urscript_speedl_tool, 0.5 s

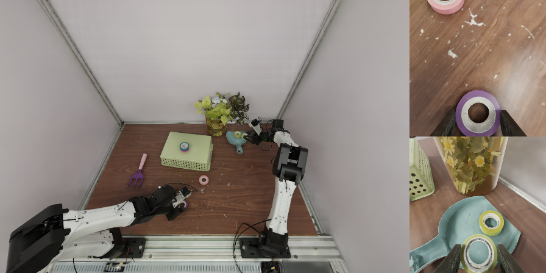R 260 728 630, -75 45 49, 57 5 82, 41. L -129 774 221, 46 83 31, 57 0 -82, 52. Camera 796, -1 76 65, 100 1 0

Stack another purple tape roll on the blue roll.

speedl(in_tool([0.000, 0.000, 0.000, 0.00, 0.00, 0.00]), a=5) # right
rq_move(255) # right
speedl(in_tool([0.072, -0.045, -0.061, 0.03, -0.01, -0.04]), a=5) # left
rq_move(226) # left
